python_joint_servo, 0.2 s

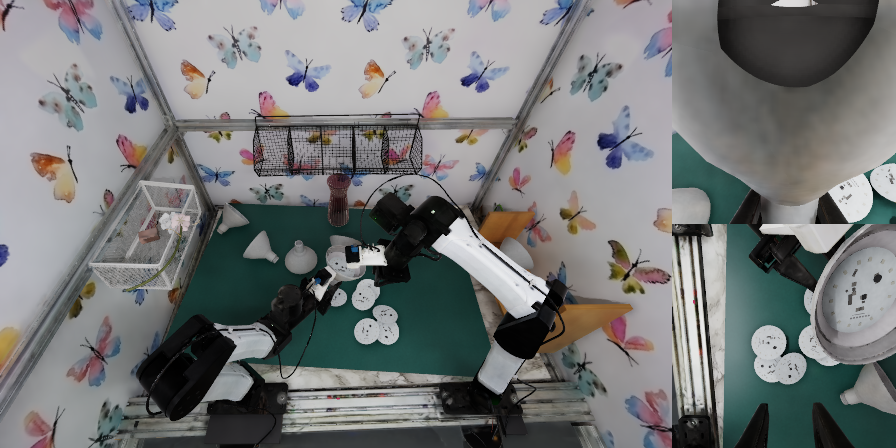R joints 46 102 114 -89 -12 -44, 220 -27 271, 0 32 -95, 100 2 1, 32. L joints -36 75 12 53 6 10, 277 82 160, 73 -67 -16, -69 -71 -17, 33. Camera -149 81 885, 66 0 -75, 0 -100 1
right.servo_j([0.809, 1.775, 1.983, -1.551, -0.210, -0.771])
right.gripper.move(0.032)
left.servo_j([-0.634, 1.308, 0.210, 0.932, 0.099, 0.182])
left.gripper.move(0.033)

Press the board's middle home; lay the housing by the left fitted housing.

right.servo_j([0.844, 1.748, 1.939, -1.521, -0.168, -0.727])
right.gripper.move(0.048)
left.servo_j([-0.511, 1.323, 0.313, 0.682, 0.180, 0.190])
left.gripper.move(0.000)
